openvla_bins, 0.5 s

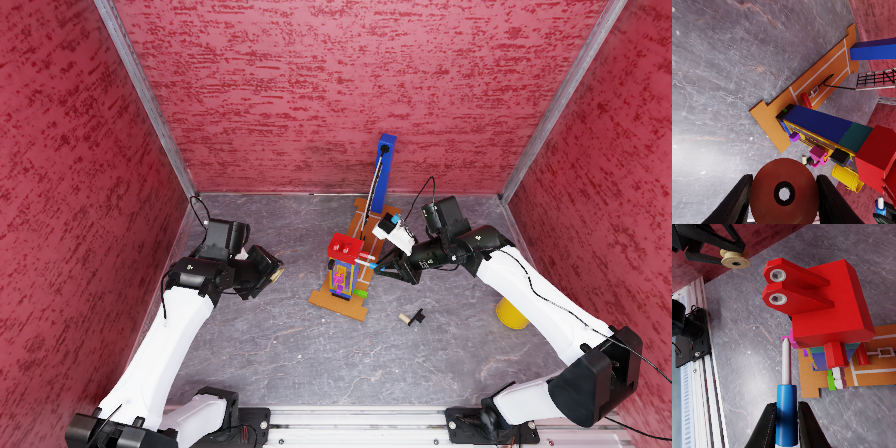R 103 100 752, -76 31 57, 37 -51 77, 13. L -148 112 768, 40 11 91, 62 -77 -17, 44. Camera 893, 1 -64 -77

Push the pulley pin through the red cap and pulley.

128 128 128 128 128 128 0 177 116 99 107 158 100 0
